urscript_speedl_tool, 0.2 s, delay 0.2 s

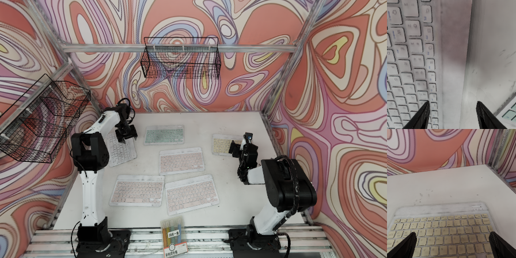R 260 713 479, 12 35 93, 99 5 -15, 93. L -381 764 540, -7 100 6, 90 4 44, 59. Camera 797, 0 78 63, 100 0 0

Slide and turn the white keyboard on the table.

speedl(in_tool([0.000, 0.000, 0.000, 0.00, 0.00, 0.00]), a=5) # right
rq_move(0) # right
speedl(in_tool([-0.004, 0.001, 0.045, -0.02, -0.01, 0.00]), a=5) # left
rq_move(96) # left
